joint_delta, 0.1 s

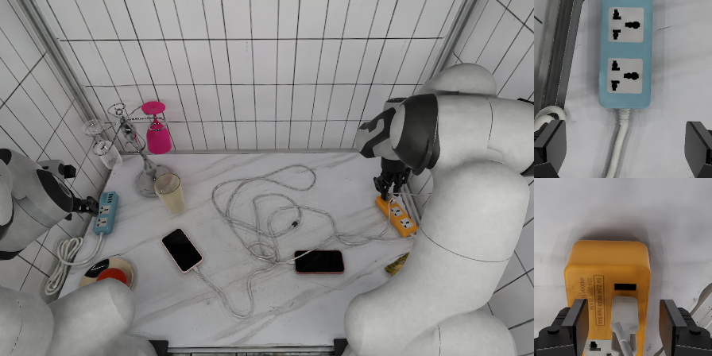R joints -10 27 -5 -118 -13 128 -74, 493 -469 57, -32 -13 -94, 40 -91 -1, 40. L joints 33 -13 -7 -164 -21 164 -8, 367 493 148, 25 4 -97, 15 -99 0, 65. Camera -111 -49 892, 63 0 -78, -1 -100 -1

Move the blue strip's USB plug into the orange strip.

R500501501504500497500501 L500500500500500500500501
